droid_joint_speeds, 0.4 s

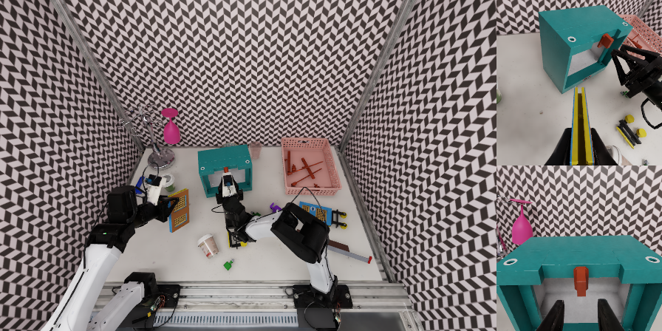R joints 56 113 56 58 45 0, 379 41 187, 98 19 0, 19 -98 -1, 32. L joints -2 46 43 -32 27 3, 265 218 226, 71 -48 -51, -43 -87 23, 14. Camera -119 -55 878, 64 1 -77, 0 -100 -1

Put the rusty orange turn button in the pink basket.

[-0.07, 0.09, 0.13, -0.05, -0.07, 0.00, 0.65, 0.00, 0.00, 0.00, 0.00, 0.00, 0.00, 1.00]
